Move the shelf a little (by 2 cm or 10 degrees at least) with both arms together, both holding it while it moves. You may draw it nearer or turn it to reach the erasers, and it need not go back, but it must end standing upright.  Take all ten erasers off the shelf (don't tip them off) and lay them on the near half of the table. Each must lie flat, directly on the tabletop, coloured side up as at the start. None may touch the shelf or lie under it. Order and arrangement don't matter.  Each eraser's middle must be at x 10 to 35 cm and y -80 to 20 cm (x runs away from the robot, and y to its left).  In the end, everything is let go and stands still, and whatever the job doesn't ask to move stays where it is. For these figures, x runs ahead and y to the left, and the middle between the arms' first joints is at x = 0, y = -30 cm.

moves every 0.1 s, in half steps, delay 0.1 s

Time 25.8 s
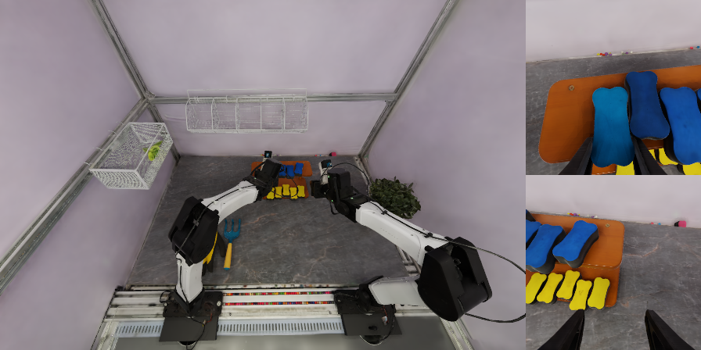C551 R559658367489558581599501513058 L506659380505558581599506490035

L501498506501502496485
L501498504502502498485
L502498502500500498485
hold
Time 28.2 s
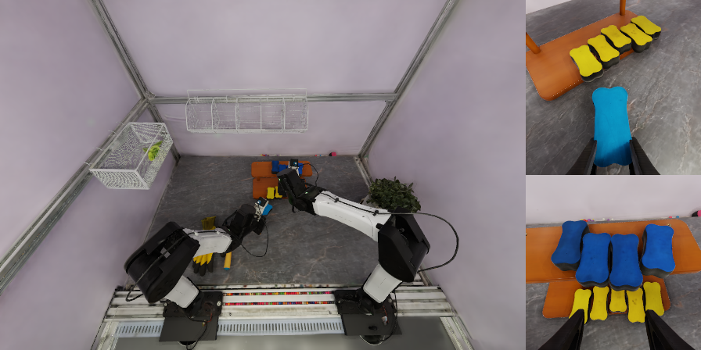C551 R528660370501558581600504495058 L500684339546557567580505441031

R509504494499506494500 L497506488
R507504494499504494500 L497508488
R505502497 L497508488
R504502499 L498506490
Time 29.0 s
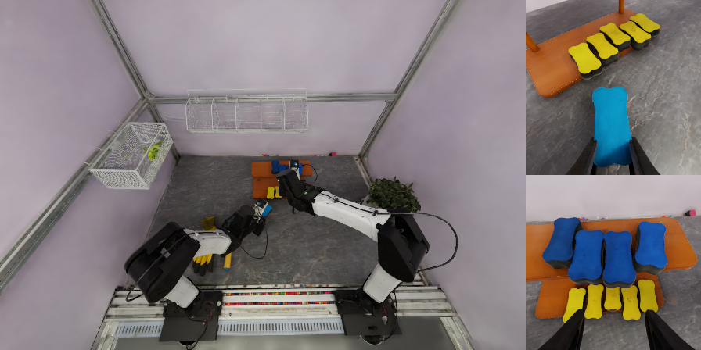C551 R529661369505559581600501493058 L499685338547557567580505440031

hold
R497498507500498502500 L508494498505508495490
R497498513500496502500 L514492499511518494490
R503500532500494502500 L508516500509518494490
R507504550500492502500 L499540506507512496490
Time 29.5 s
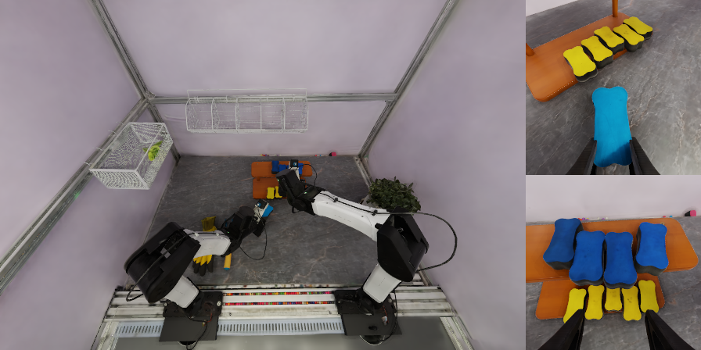C551 R529661370505559581600501493058 L500684337551555566577505436031

R510506563500494502500 L492560500498506502490
R507504568500494502500 L492558493493504506490
R497500552502494502500 L498526498
R493496534502492502500 L499508504
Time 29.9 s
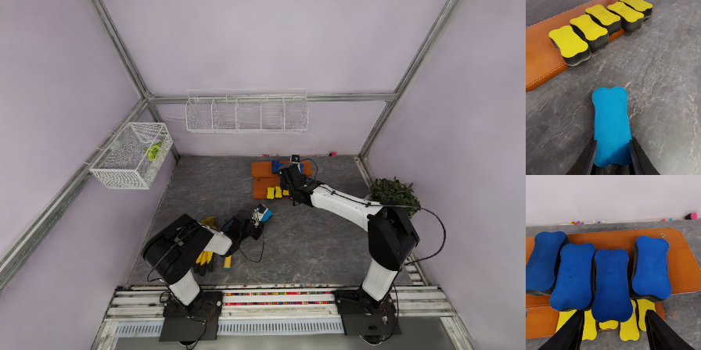C551 R532662379506559580600501491058 L499693336552557563574505433031

R494496518502492502500 L499502504502500498516
R492494512501492504500 L497504505500500500516
R494496510501494504500 L497508503498500500512
R496496509501496504500 L496510501
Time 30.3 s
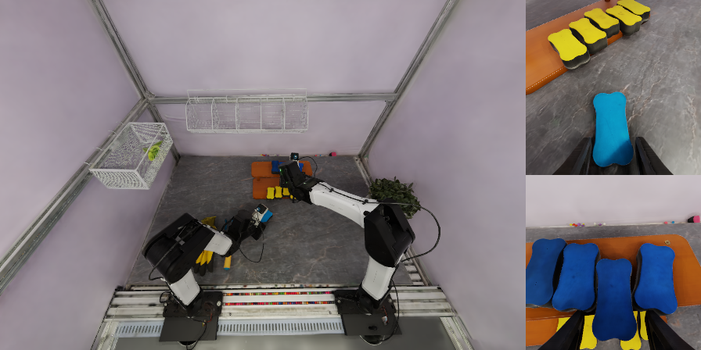C551 R531662381506559581600501493058 L499693336553556563574505433045

R497498507 L496510501
R497498507 L498506500
R497498507502496502460 L498494498
R497498505502496502460 L497486497497500503500
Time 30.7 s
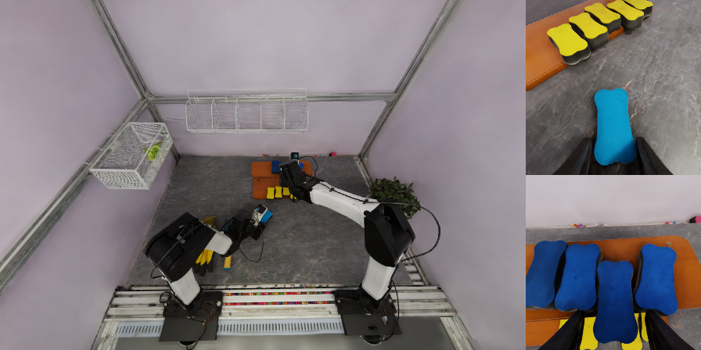C551 R531662381504559581600502493049 L499694337553557563574505433045

R497498503502498500476 L497458497
R500500498500498500487 L497426497
R501484496498500498487 L500396500
R503464495498500498487 L498392498
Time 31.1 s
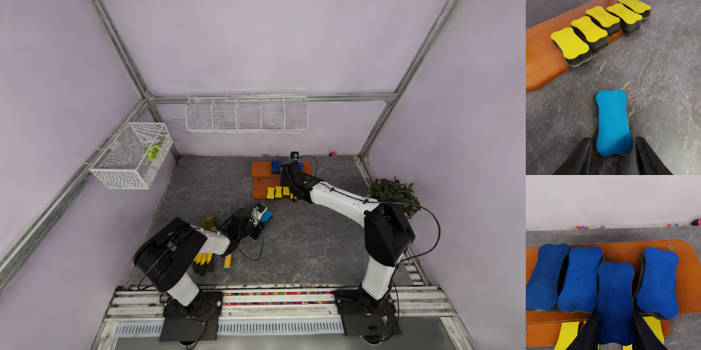C551 R531662382503558581600502495029 L498688336553558562574505433045

R507444484 L494386499495492503500
R513432473500502500490 L492378502489486506500
R539446436500500500490 L505384523491470504500
R564450410502498502490 L515398542492456502500
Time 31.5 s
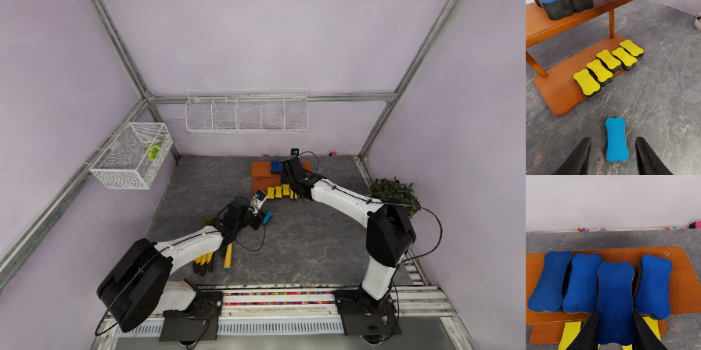C551 R531657382503559581600502495029 L500666339553554566576505435045

R599466399504498501490 L529450551488448503500
R615482408507496503490 L534490562487440505500
R625512426511496504490 L534514570487436505509
R625536436513496505490 L534512572491434504509
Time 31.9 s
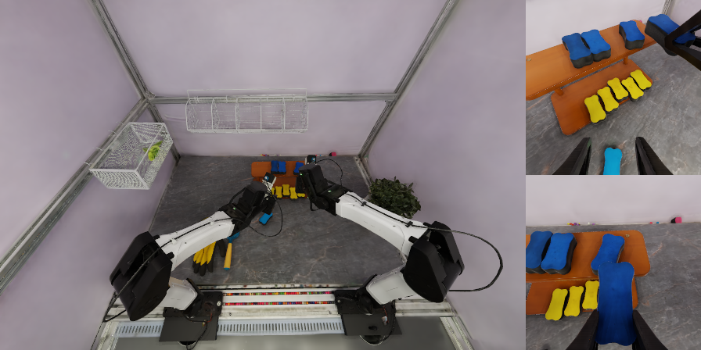C551 R547653366502558581600502495029 L509656349539555574587503451047

R617564438515492503490 L535498574496434501509
R614578439515490501490 L536488574500434500505
R612582439516488499490 L532488563500442500500
R611576443520484498490 L527492551498450502500
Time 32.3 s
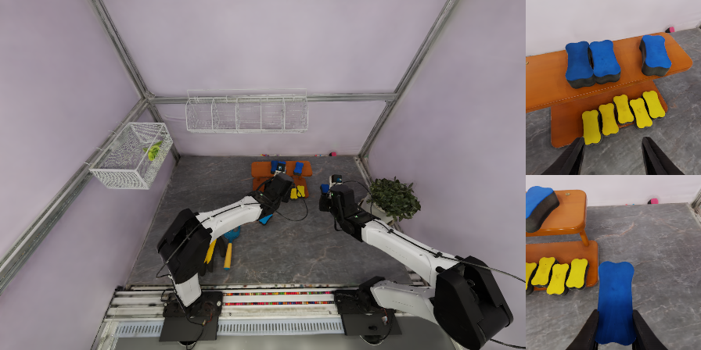C551 R571669354504558581600502493029 L520657363519557580597502476058

R599572448516488497490 L508498527497464505500
R589570450509490496490 L496500511497476507500
R550546465506492499490 L487502495497484507500
R522528477502492500490 L489498494499488506500
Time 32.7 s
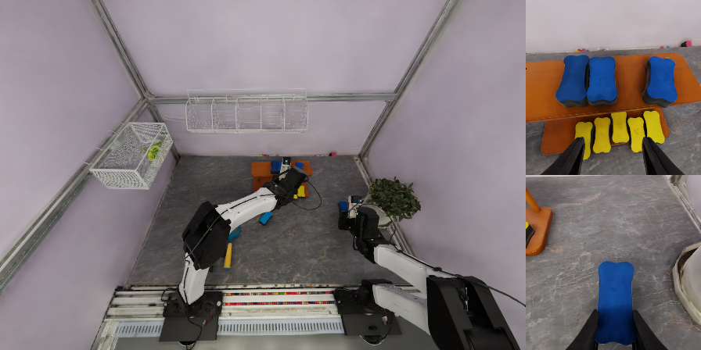C551 R593686343508559580599500490029 L525656369507557582600501490058

R498508490502492502490 L492496493501492506500
R493502495502492502490 L495496495501494504500
R492504493 L497496495501494504500
R494506491 L497496495501494504500
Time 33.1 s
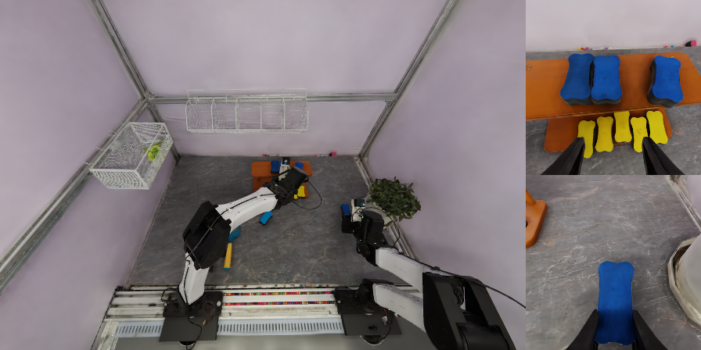C551 R595687342506558581600500492029 L524657369505558582600502492058

R494506491 L499496494501494504500
R494506491 L497498497
R496506493
R497502495 L496502501
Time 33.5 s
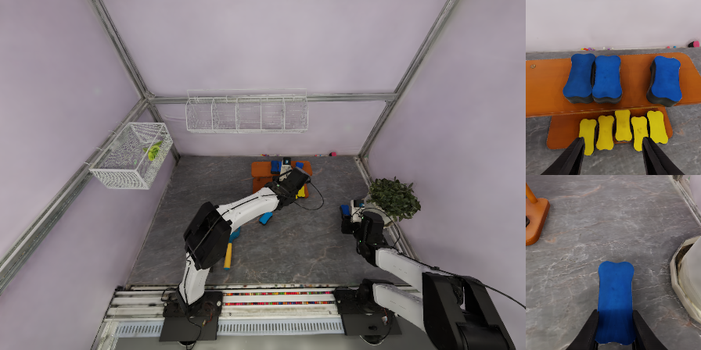C551 R594688341505559581600500494029 L524656368503557582600503495058

R498498498
R500496500
R500496502
hold
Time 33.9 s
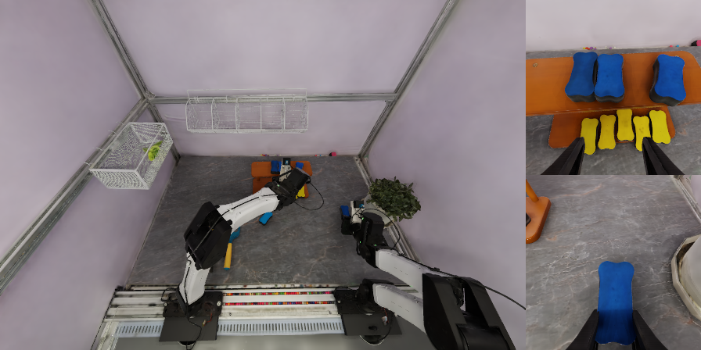C551 R594688341505558581600501494029 L524656368502558582600504495058

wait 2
R500490510510500498490 L501498506
R500482518518500498490 L500498510500504500500
R502504518518500498490 L497502525
R503530514514500499490 L498508537
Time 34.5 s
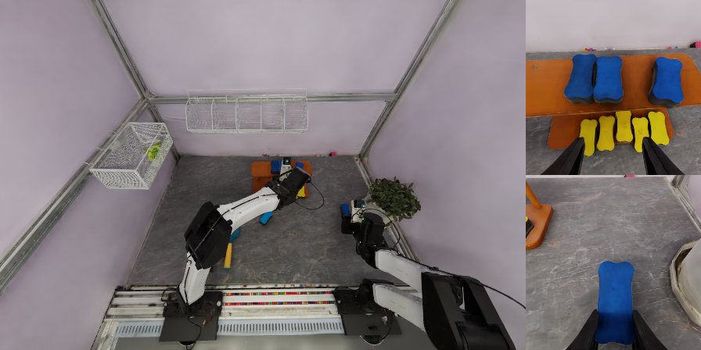C551 R594687342505554584600501494029 L524656369502557582600504495058

R501554496500500500490 L501510559
R499558486490500500490 L502512573
R501524496 L507508570
R500508502 L507506562
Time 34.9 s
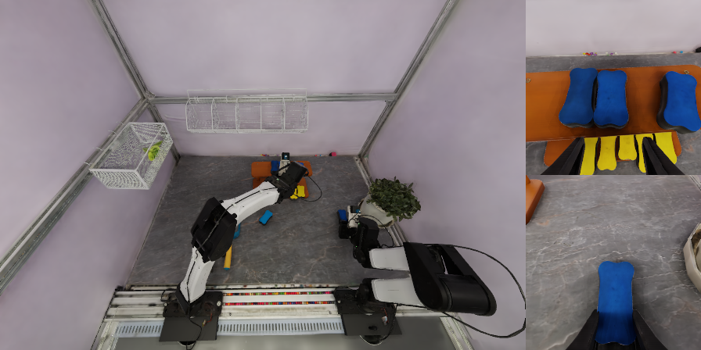C551 R593697340504558581600501494029 L524657378501557582600504496058

R500500502502500500518 L506506538498506500500
R502502500500500500518 L505506522498506500500
R501502494496500499513 L502508508497506503500
R501500487490500500500 L503508503497506503500
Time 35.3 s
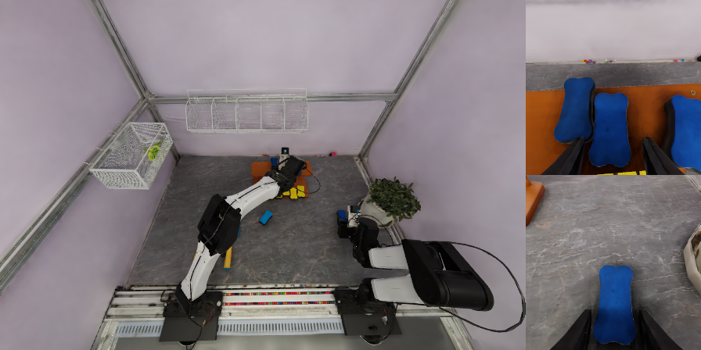C551 R594697340504557582600501494046 L524657385501556583600503496058

R501470487492500500500 L500506502497504503460
R500442492492500500500 L500508502496504501460
R501424494492500500500 L500506502496504501476
R499426488486500501500 L498506502496504501485
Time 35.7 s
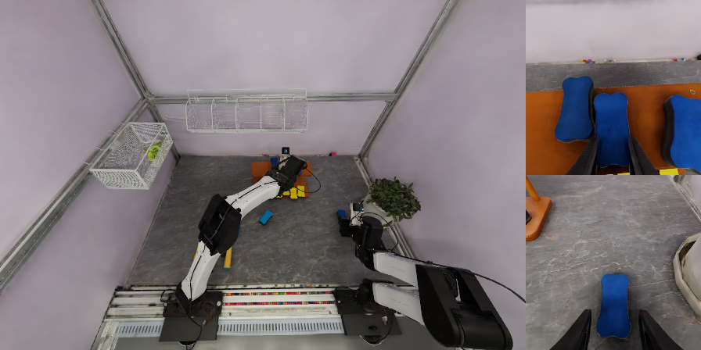C551 R594687341504554584600500495046 L525657385502556583600503496030

R499422478478502501500 L498486498497504503485
R501410475476502501500 L497468497497502503485
R494410489480510502500 L501442487502504500490
R485422499484518503500 L506424478507506494490
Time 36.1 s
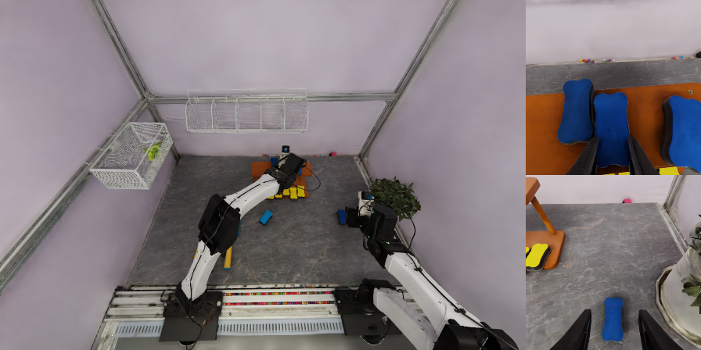C551 R594666342504551586600501495046 L525655385503558582600504494030

R449470521483524506500 L503438428509522492490
R425496541485530507500 L502434385514538489490
R402508560489534506505 L494452350517556486490
R400508569491538504505 L508456347526568478490
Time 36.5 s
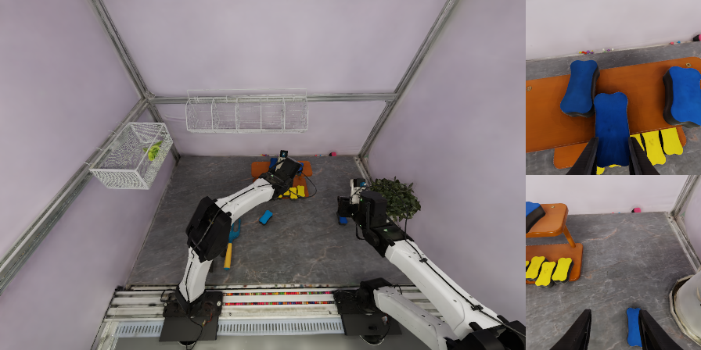C551 R580660348504556583600502494047 L520656374509561579598507484030

R400492577499542504507 L506500349524574480490
R401474581507542505505 L505536354523576483490
R399478581507542503507 L506552359521574485490
R400488575502540502505 L508554365523572483490
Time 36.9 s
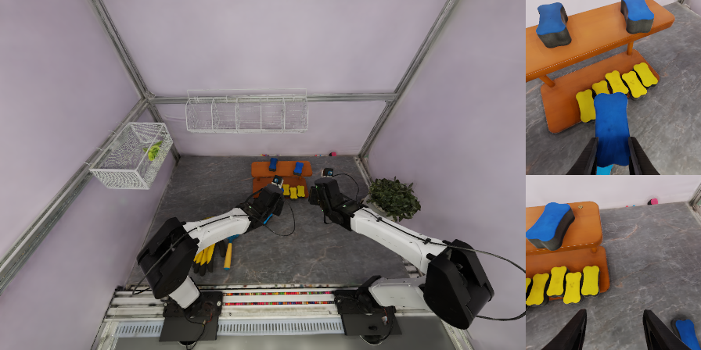C551 R557662361511560579599503484055 L514667347536560571588505452030

R409492569500536500500 L511546397519556482490
R419494559499530496500 L510544424515540484490
R452498535499524494500 L516522460514524487490
R477500517498518492500 L513514477508514490490
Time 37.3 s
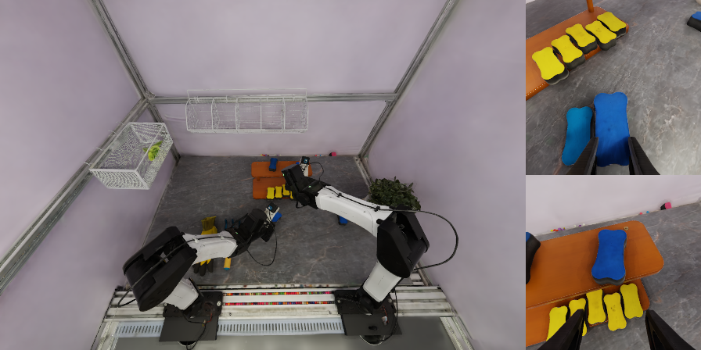C551 R538660374517559579596506474059 L509683330552561560573505432030

R504504499496514491500 L514500487507510492490
R512502497498512490500 L512490491507506492490
R511502496498510492500 L510486492507504492490
R509502496498510492500 L509488492505504493490
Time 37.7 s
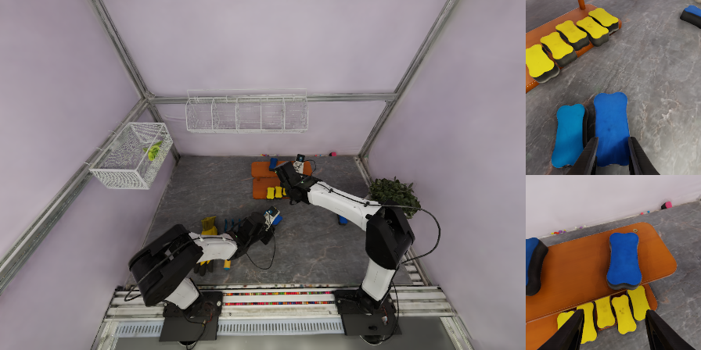C551 R535660376520560578595506471059 L510685328554560559571505430030

R509502496500508492500 L506490490505504493490
R508502498500508492500 L506492490503504493490
R505502497501506494500 L507492492503504495490
R504502499499504496500 L507490496
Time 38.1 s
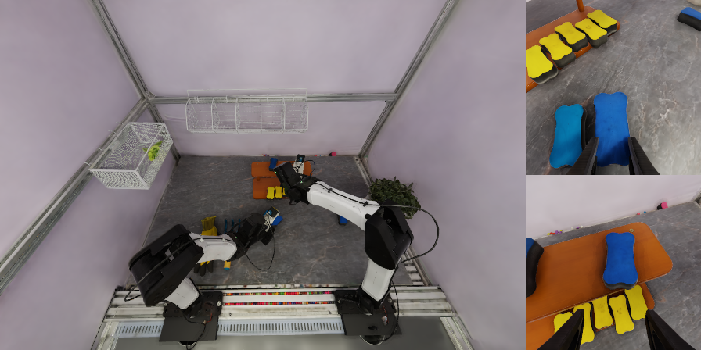C551 R536660375523559577595504469059 L510686328556559559570505429030

L504490499
L500494500
L498496500
L500494500
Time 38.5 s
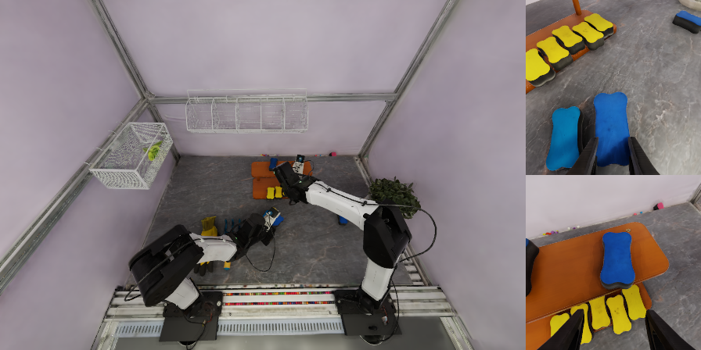C551 R537660375525559576594502467059 L511685327557557559569505428030

L500494500
L500494502
L500496502
L498498500
hold
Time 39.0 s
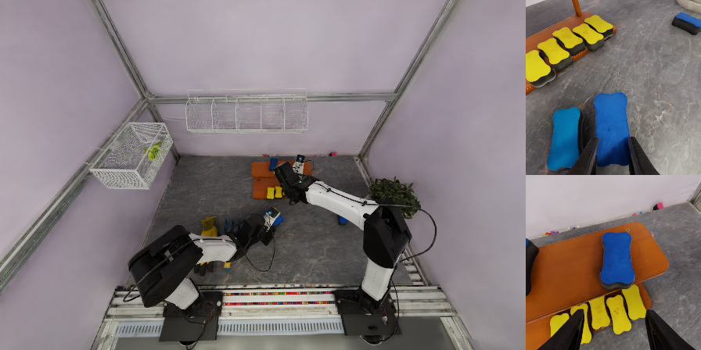C551 R537660375525559576594502467059 L511684327557557559569505428030

hold
hold
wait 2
R499500506 L504500501503506497490
R501498512502498502500 L511498502507512494490
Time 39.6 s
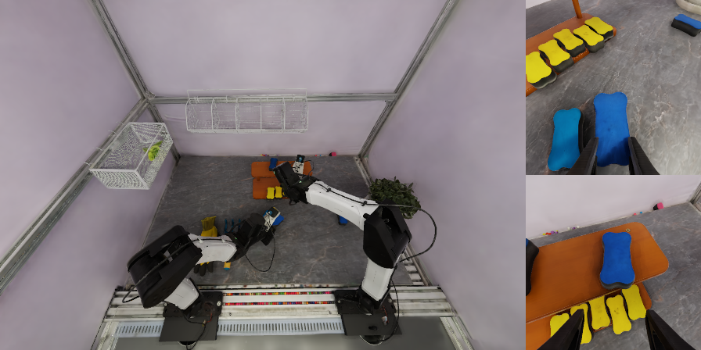C551 R537660375525559576594502467059 L511684327558556559569505428030

R507502531502496500500 L507522503507512494490
R514504546 L503546505505510495490
R521508561 L492568502498506502490
R522508563 L489566496493504506490
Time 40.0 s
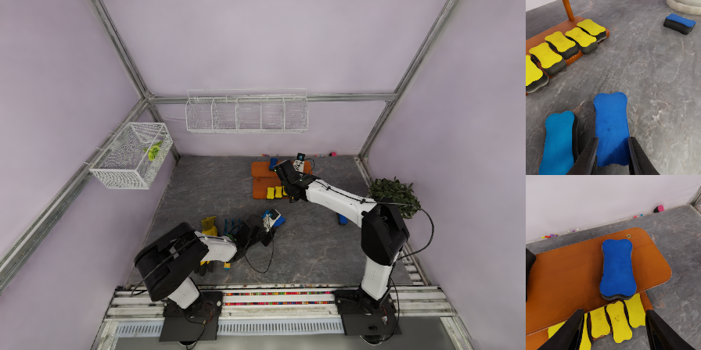C551 R538661379526559577594502467059 L511688327561555557565505424030

R510504547 L498532498
R502500530500494500500 L501514504
R495498515 L501510504500500498516
R492498510 L498512502500500500516
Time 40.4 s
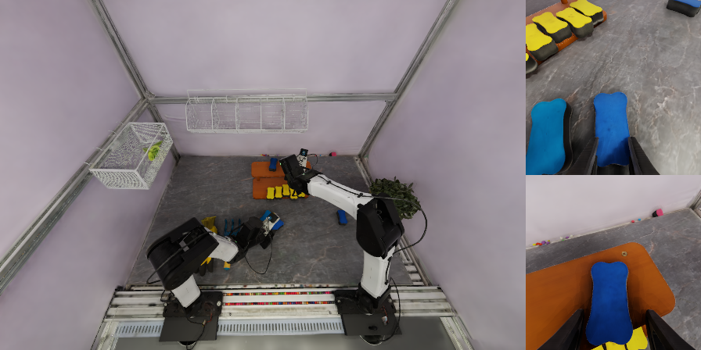C551 R542662386527559576594501466059 L511692326561557555564505423031

R493500504 L497514503498498500512
R493502504 L496516501
R493502504 L496516501
R493502504 L496510501
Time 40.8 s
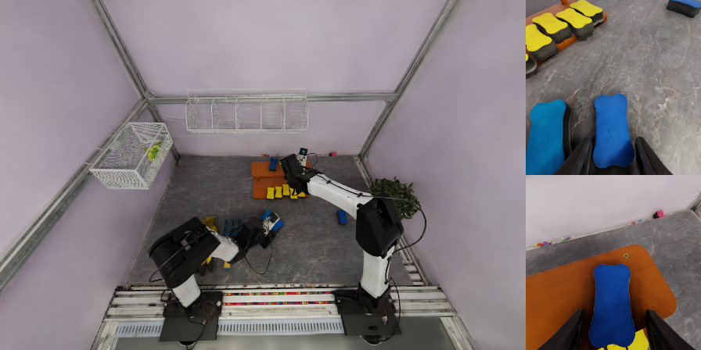C551 R542662387526559577594501466059 L511693326561556555564505423045

R495502503500496502460 L496496499498500500500
R497500503500498502460 L495486497497500503500
R498498500500500502475 L495456497
R500498500498500500485 L498426498498498502500
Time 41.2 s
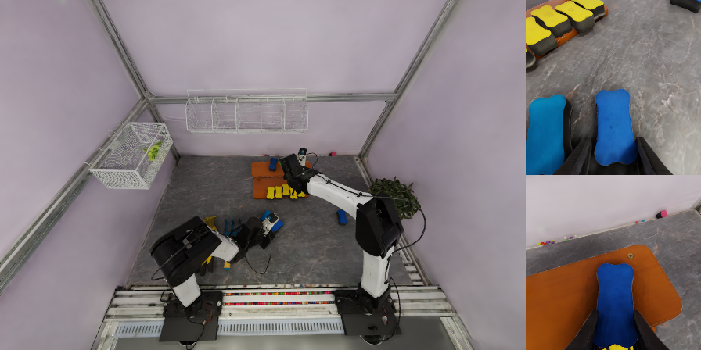C551 R541662387525559577595502468031 L510694326560558555564505424045

R502480498498500500485 L498398519500488500500
R503462495498500498485 L496394538498480500500
R505444485500500498490 L491384561495466503500
R504434472500498500490 L482376578491456506500
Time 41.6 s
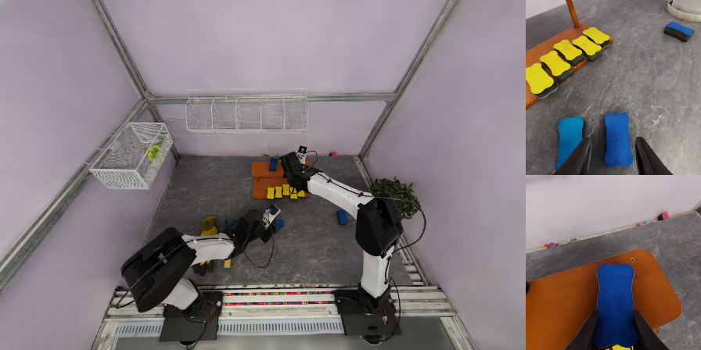C551 R540659388524559577595503469031 L511678330560555558567505426045

R517444437504488501490 L481380592491450506505
R525444407511476504490 L478394597493446504505
R551472385515464505490 L474444596491444506506
R562496390520456506490 L473492594488444509500
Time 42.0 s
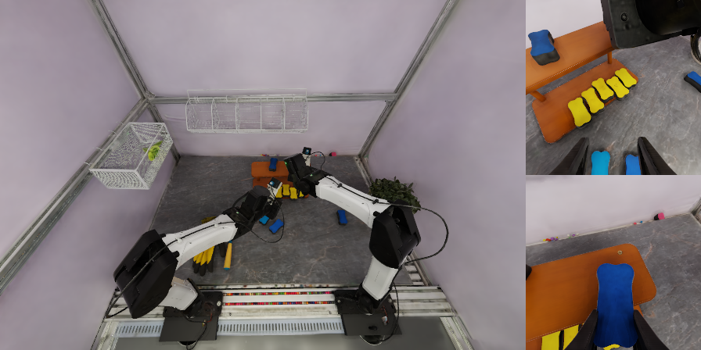C551 R544655378519559578597502475031 L513655346548551571582503442050

R576542398517452504490 L473522594486444509506
R584568406516450501490 L476520595489444506500
R582582407516448499490 L478498599495444503505
R574580406520446498490 L480488598498446502500
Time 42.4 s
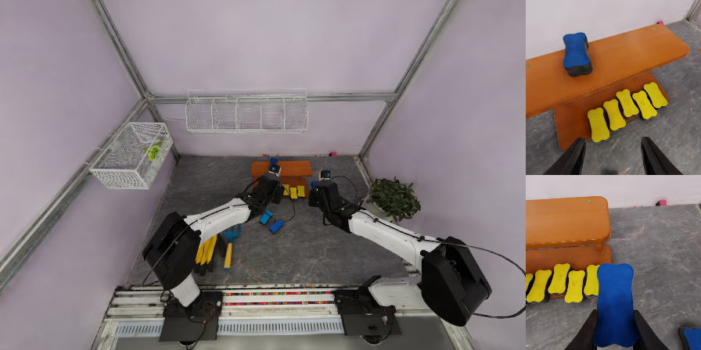C551 R561668357504559581600502494031 L513658362528557577593503464057

R565570422518456498490 L483486581498454502500
R556564437516464499490 L483492563498462502500
R528544461510476500490 L483498534497474505500
R511532473504482501490 L485500516497482505500
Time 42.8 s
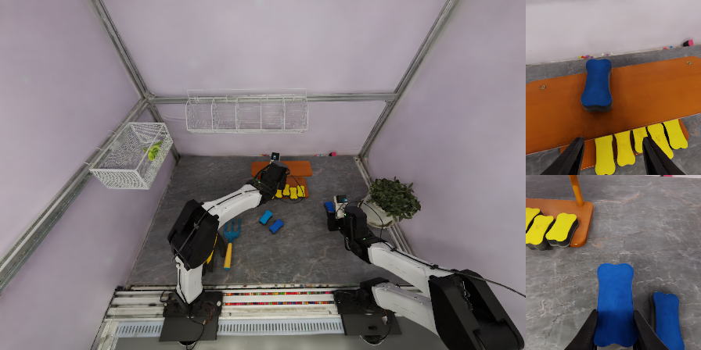C551 R578686343494560580600500508031 L514656376514556582598502482059

R490506490507486503490 L485498505497488505500
R491500496507492503490 L488494503499492504500
R492500493504496501490 L490492502499492504500
R496502493 L490494502499494504500
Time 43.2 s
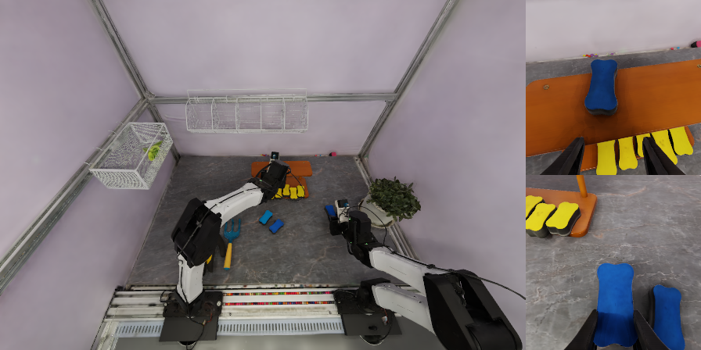C551 R578688341490559580599500513031 L514657377511557581599502485059

R496504493 L491494504499494504500
R498504492 L492494502500494502500
R498504492 L494498501
R499500496 L496502499
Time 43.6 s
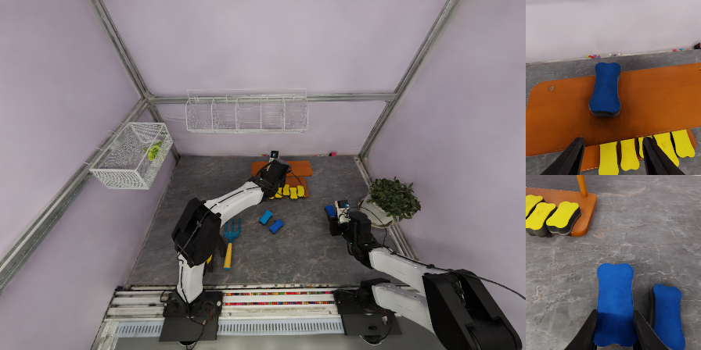C551 R578688341490559580599500513031 L513656378508557582599503488059

R498496498
R498494500
R500496500
hold
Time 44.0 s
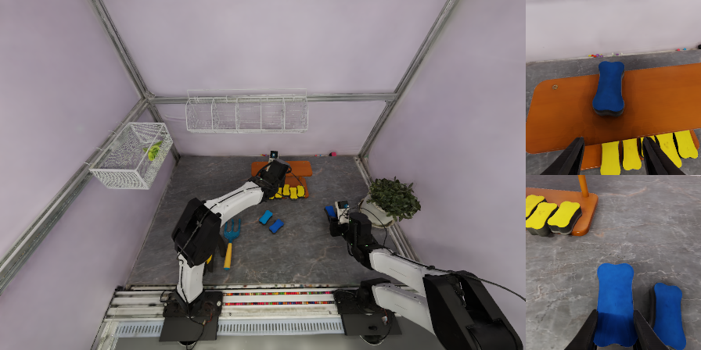C551 R578688340489558581599500514031 L512656377507557582599504489059

hold
hold
R498492509509500502490 L505500505500506500500
R496484519517500504490 L506498511500510500500
R496506519517500504490 L503502534500512500500
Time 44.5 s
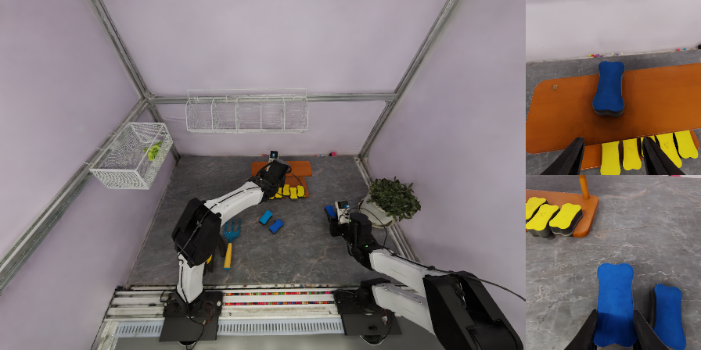C551 R577687341488556582599500514031 L512656378507557582599504489059

R496528517513500503490 L497504554500514500500
R498552498500500500490 L500504567500512500500
R500554490492500500490 L507506568500510500500
R501524496 L516500548502508500500
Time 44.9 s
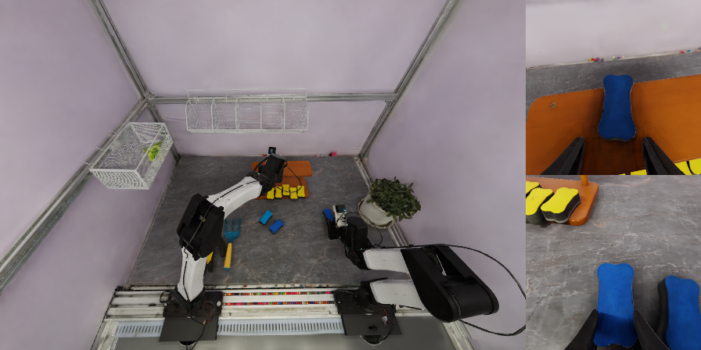C551 R577696340488558581599500514031 L511658386508558581599504487059

R500506502 L516502525500508500500
R499498504502500502516 L510502506498508500500
R500500502500500500516 L506500501498506500500
R500504502498500500513 L506500499498506500500
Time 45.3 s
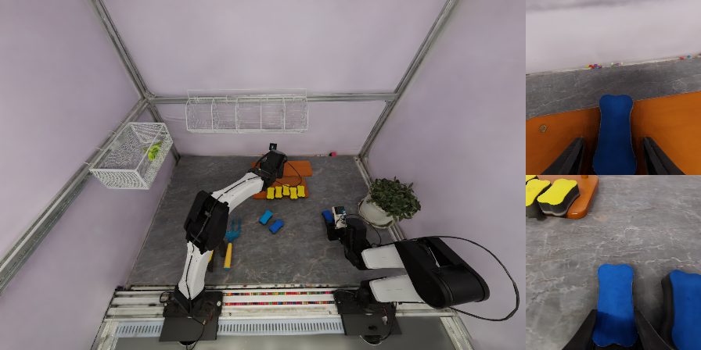C551 R577697340488558581599500515039 L512658391510557582599503486059

R500506500 L504500499498506502500
R500506500 L504500501
L504500501
R502496498496500499500 L504500501500504500460
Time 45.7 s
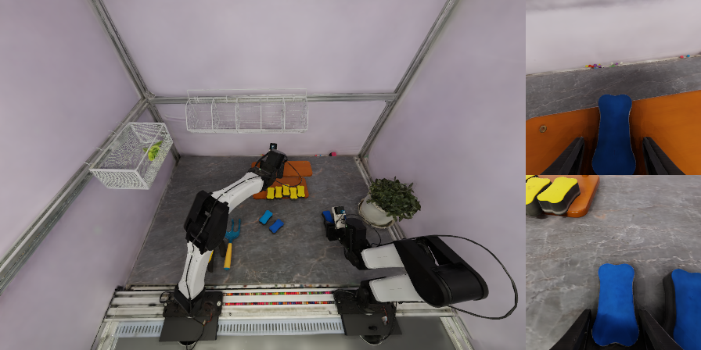C551 R577698339488558580599500515046 L512658391510557581599504485059

R501490494494500499500 L502502500500504500460
R502458498496502499500 L500502500500502500475
R501432504500504500500 L498500500500500500486
R491436514500510502500 L497482497498500500486
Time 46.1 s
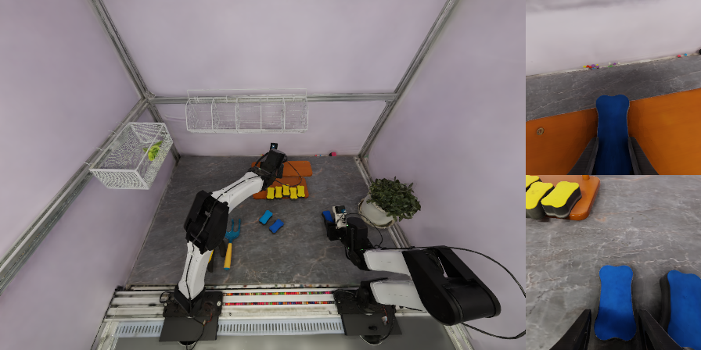C551 R577693340487557581599501515046 L513658391512557581598504483029

R483464518496514501500 L495464495498500500486
R459506519488518501500 L497438486502500498490
R446518526486522501500 L497420476505502497490
R435510539492524500506 L486428427507512496490
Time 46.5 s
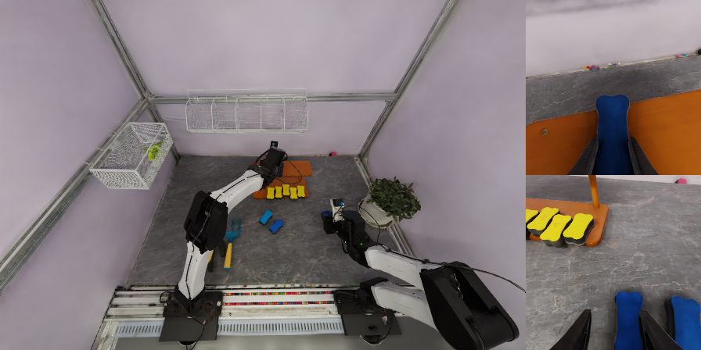C551 R570687343487556582599502515046 L513655391511558580598505483029

R433496549498528500506 L480428381509520494490
R434488555502530502507 L469438347512530491490
R436490553502530502505 L481440347517538486490
R437492550500528500506 L487476353521542485490
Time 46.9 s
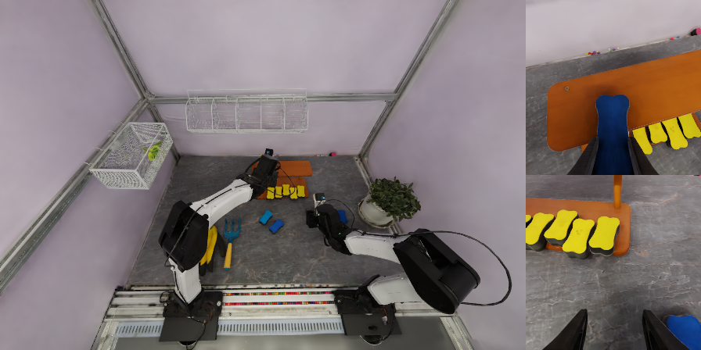C551 R554688350490559580599502510054 L505653373517561577596506474029

R435494549500528500500 L488510361521542485490
R440508546500524500500 L488548359520544488490
R447522540502520500500 L488564359518544488490
R474532522499516496500 L488566361518544488490
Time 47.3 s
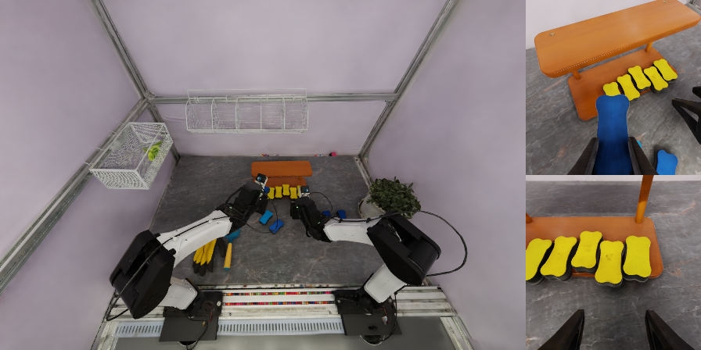C551 R540688359495558581600504503058 L498664347533560573590505456029

R494530510499514494500 L489560365519544486490
R505510505501512496500 L489552382515538486490
R506496507503510497500 L490550398512530489490
R504492507504508499500 L501522436510520492490
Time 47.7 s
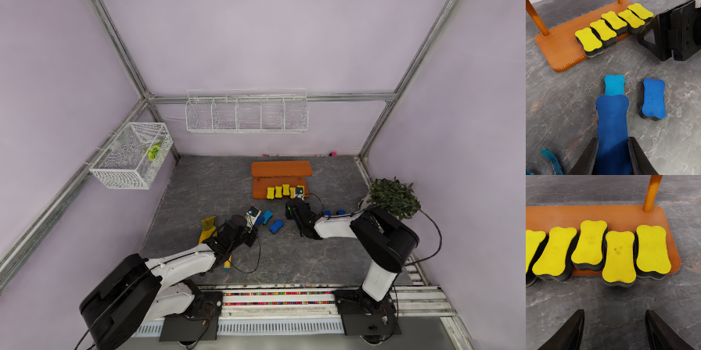C551 R538693360498560580600503500058 L491682323545561565580505440029

R504492507503508497500 L507502466509514492490
R503492505503508497500 L510480492510508490490
R503492505503506497500 L510476498510504490490
R505496503502506498500 L507480496509504492490
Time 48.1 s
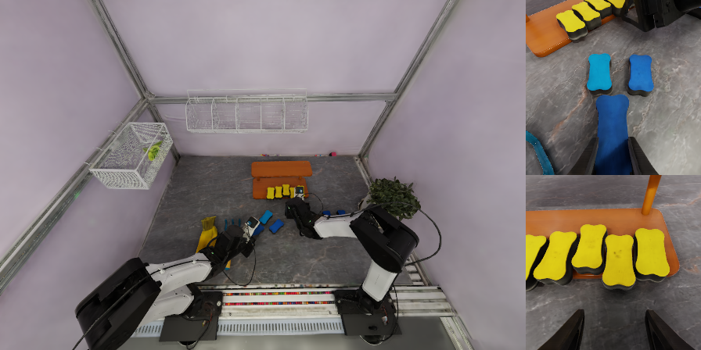C551 R537692361499559581600503499058 L490686317550561562576505435029

R506502501 L505484495507502492490
R506504499 L505484495507502494490
R503504497 L505486495507502494490
L505488497505502495490
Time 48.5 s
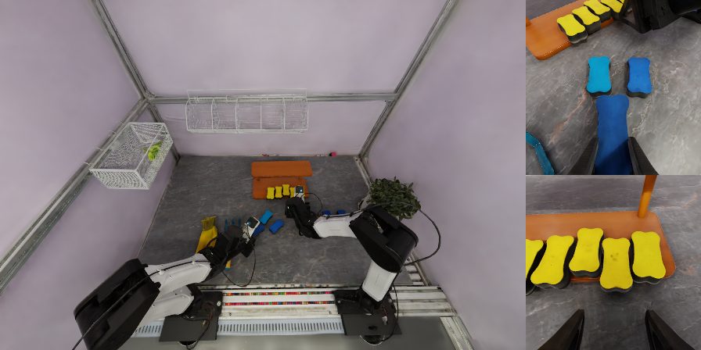C551 R538692361502558581600502497058 L490685317551559563575505434029

L504492499
L502496500
hold
hold
